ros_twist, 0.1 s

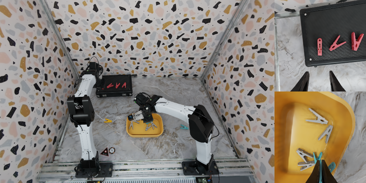R 286 15 83, 14 14 -98, 95 25 17, 4. L 531 330 143, 46 1 -89, -5 -100 -4, 41. Camera -134 80 879, 64 -3 -77, -2 -100 2

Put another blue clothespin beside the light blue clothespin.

right_twist: {linear: {x: 0.018, y: -0.115, z: 0.019}, angular: {x: 0.02, y: -0.03, z: -0.12}}
right_gripper: {position: 0.000}
left_twist: {linear: {x: 0.000, y: 0.000, z: 0.000}, angular: {x: 0.00, y: 0.00, z: 0.00}}
left_gripper: {position: 0.042}
